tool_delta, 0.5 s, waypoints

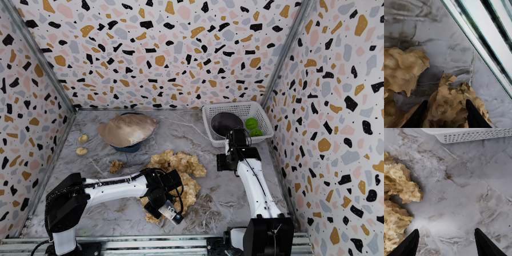R 182 765 426, -1 92 38, 100 -1 4, 66. L -89 877 261, 11 98 -14, -62 -4 -78, 45. Camera 930, 3 78 63, 100 -4 0

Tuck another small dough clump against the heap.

R500500500500500500499 L505491491504501500499
